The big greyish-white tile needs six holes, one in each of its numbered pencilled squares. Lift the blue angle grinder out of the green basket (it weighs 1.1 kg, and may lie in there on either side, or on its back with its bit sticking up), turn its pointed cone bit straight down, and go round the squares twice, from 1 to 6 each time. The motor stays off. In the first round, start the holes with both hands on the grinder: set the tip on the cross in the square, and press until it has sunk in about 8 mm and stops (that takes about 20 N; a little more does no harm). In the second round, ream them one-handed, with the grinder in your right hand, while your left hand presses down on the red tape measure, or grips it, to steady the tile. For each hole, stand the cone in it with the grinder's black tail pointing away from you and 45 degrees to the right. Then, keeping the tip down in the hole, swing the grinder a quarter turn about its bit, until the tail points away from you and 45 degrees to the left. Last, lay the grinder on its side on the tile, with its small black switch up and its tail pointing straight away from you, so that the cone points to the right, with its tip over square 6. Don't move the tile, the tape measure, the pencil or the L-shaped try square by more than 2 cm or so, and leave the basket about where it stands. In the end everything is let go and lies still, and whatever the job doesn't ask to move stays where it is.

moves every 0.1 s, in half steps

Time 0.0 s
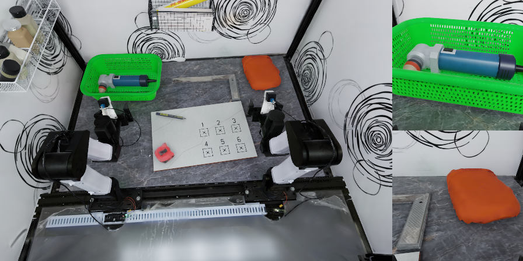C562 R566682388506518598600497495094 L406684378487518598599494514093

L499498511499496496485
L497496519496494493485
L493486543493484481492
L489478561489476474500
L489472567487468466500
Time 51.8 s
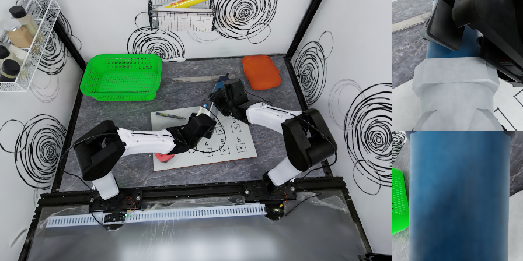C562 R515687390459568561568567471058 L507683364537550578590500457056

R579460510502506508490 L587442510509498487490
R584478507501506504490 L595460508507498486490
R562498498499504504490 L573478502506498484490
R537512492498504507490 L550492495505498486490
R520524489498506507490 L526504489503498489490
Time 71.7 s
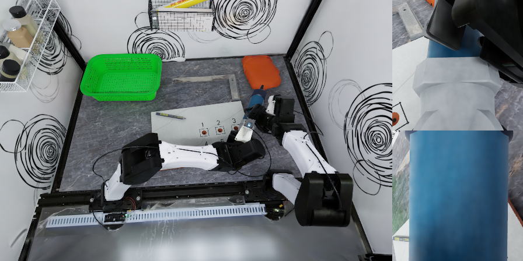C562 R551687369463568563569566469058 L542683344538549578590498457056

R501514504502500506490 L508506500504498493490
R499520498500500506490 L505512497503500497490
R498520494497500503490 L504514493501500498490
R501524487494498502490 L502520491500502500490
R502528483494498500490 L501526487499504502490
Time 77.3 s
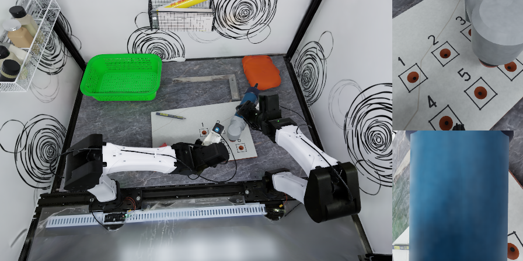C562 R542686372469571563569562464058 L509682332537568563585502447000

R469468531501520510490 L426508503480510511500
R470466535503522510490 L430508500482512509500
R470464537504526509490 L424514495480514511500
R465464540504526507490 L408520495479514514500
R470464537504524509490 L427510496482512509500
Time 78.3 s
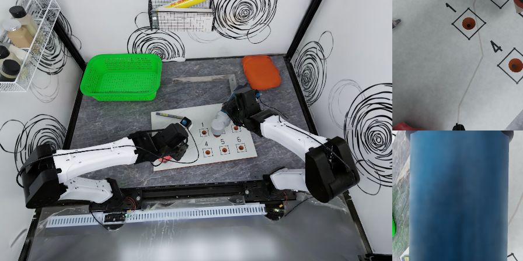C562 R530686376474573563565562455058 L480687334533582546580501440000

R474464536508530506490 L427522480480516509500
R473466538508530506490 L417524482480514511500
R476464535510528506490 L431518483482512509500
R483470531510528506490 L445514479483514506500
R489476530509528504490 L453514477483512505500
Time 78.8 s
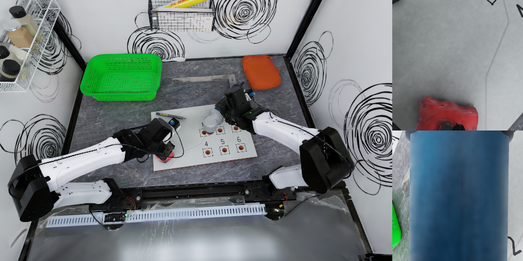C562 R523686378477573565562563452058 L466690334531588537577501436000

R491478529509528504490 L457514478485510504500
R493478529509526504490 L463510479486508502500
R495474528509524504490 L470510479488508501500
R497470528511524503490 L477506481490506501500
R501472527511522503490 L485504483492506500500
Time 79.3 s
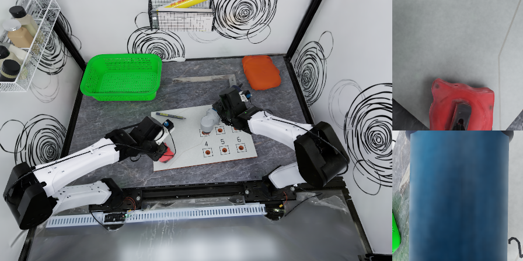C562 R521688379479573565560563450058 L460692333529590533574500433000

R503478526511522503490 L490502486491504498500
R502484524511520501490 L493502487493502498500
R504490522509520502490 L493502489493500498500
R507490519508520500490 L495500489493500498500
R508488514506520500490 L495500489493500498500
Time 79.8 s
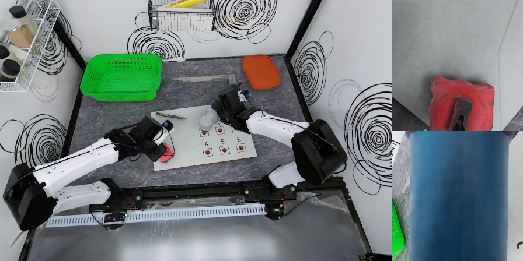C562 R520688381478571567558564451058 L459692332530590531573499432000

R510488514506520498490 L497500490
R511490512506520498490 L498500494
R511490512506518498490
R511490512506518498490
R512490513506518498490
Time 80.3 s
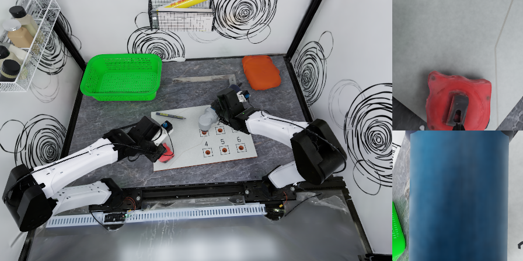C562 R520688381480571568557565449058 L459692331530591529573497432000

R512488513506514498490
R511486512506512498490
R507484511506508498490
R504486509504504499490
R501490504
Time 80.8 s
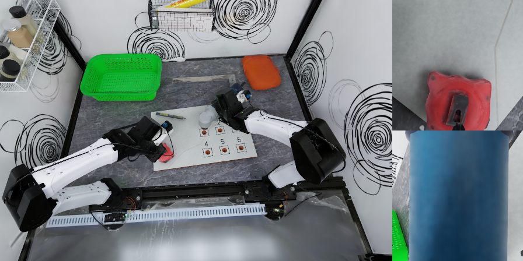C562 R521686383485569571554566448058 L459692331530591529573497432000

hold
R501504498
R501504496
R501504498
R501504498 L501510502
R501504498 L502522501
R501504498 L502534499
R501504498 L502540501
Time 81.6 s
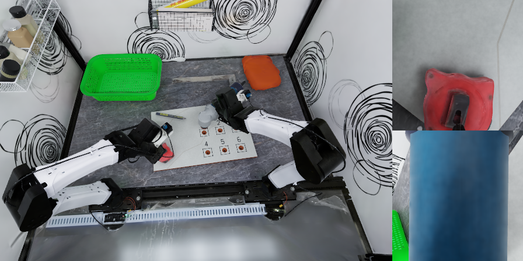C562 R521686383485569571554566448058 L458696330530591528573497432000

R501512496 L505536505
R501518496 L508530506
R501532496 L502530499500500500500
R501546496497498497490 L494534491495500505500
R501552496 L485536483490500509500
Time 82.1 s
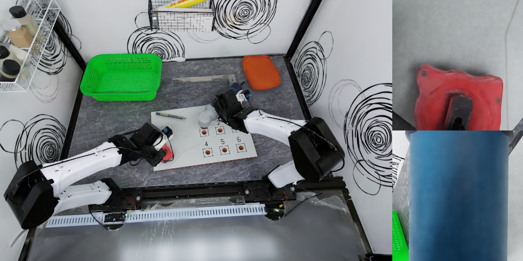C562 R521688383485569571554566448058 L457701329529592527573497432000

R502554491 L479540475487500514500
R505550488495498495490 L479540475487500514500
R507544488497498495490 L479540476487500512500
R512548482493496489490 L479540476487500512500
R519558477488496487490 L479540475487500512500
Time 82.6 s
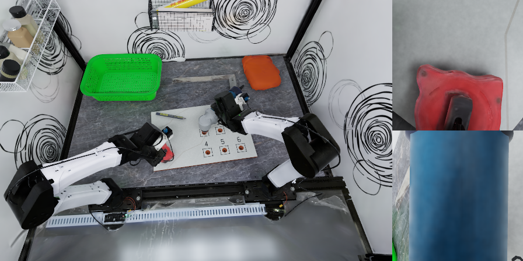C562 R522693383486571569556563447058 L457701329529592527573497432000

R508556481488484487490 L479540476487500512500
R497554488488470487490 L479540476487500512500
R481550492487456489490 L479540476487500512500
R472548497487446491490 L479540476487500512500
R464546495489440490490 L479540476487500512500
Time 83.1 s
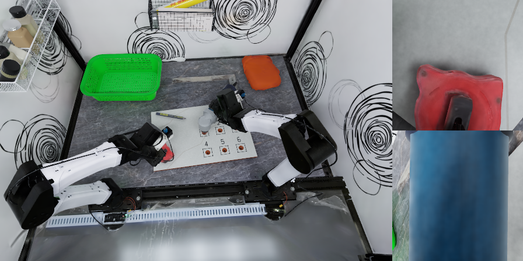C562 R517694385474571566564564457058 L457701329529592527573497432000

R455542495491434490490 L479540476487500512500
R452540490491432490490 L479538476487500512500
R449538488492432492490 L479538476487500512500
R448538483492432494490 L479538476487500512500
R446536477492432494490 L479540476487500512500
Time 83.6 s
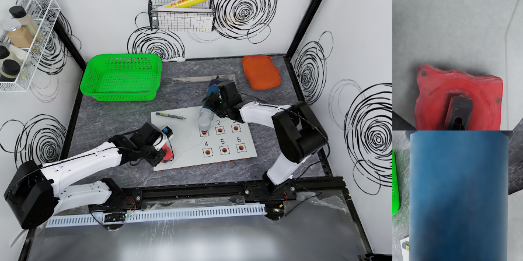C562 R507694389454571553575563481058 L457701329529592527573497432000

R447536470493430496490 L479540476487500512500
R446534467493430498490 L479540476487500512500
R446534460492428500490 L479538476487500512500
R447532456492428500490 L479538476487500512500
R448530450492428502490 L479538476487500512500
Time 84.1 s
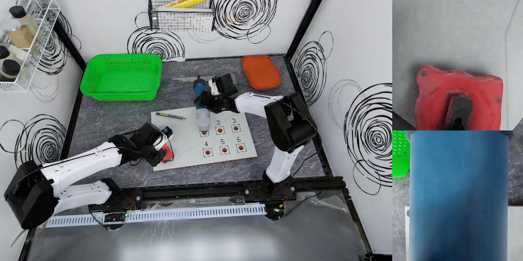C562 R496694388439572534578563507058 L457701329529592527573497432000

R449528445490426503490 L479540476487500512500
R451526440491426504490 L479540476487500512500
R452524436491426504490 L479540476487500512500
R454520427491424506490 L479538476487500512500
R456518425492422508490 L479538476487500512500
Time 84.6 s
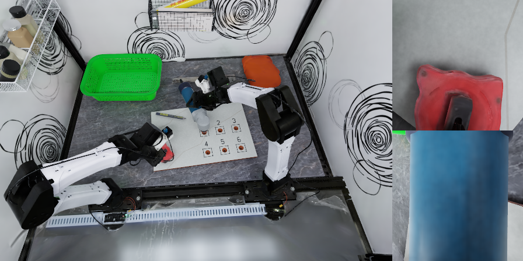C562 R487695384433573511572562531058 L457701329529592527573497432000

R460514417490422511490 L479538476487500512500
R463512413489422513490 L479540476487500512500
R470502415486432516490 L479540475487500512500
R477492419484440519490 L479540476487500512500
R485472427481456522490 L479540476487500512500
